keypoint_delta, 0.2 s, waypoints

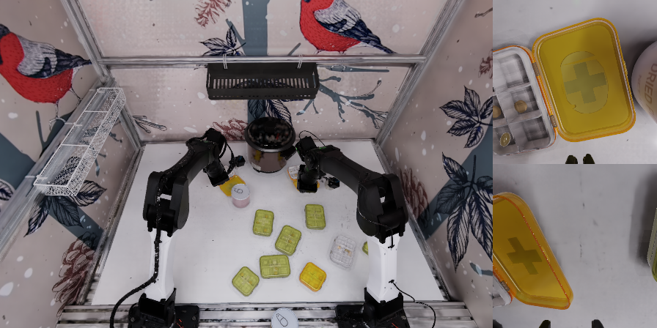R 214 812 569, -5 98 20, -14 19 -97, 24. L -103 811 598, 17 97 17, 41 9 -91, 3. Camera 872, 0 76 65, 100 1 0

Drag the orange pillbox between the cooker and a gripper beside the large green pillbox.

R500500500500500500500500500 L500497499504501498500500507
